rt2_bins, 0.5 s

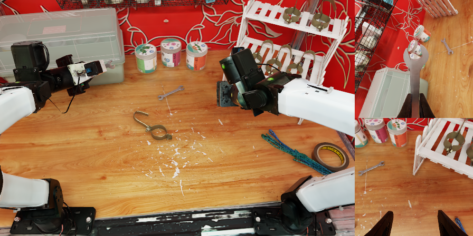R 309 -166 171, 76 0 -65, 3 -100 4, 61. L 354 224 213, 74 -59 -32, -56 -28 -78, 10. Camera -254 -4 708, 65 -1 -76, 0 -100 1

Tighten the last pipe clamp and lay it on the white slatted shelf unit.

0 125 156 114 128 128 164 72 128 128 128 128 128 128 255
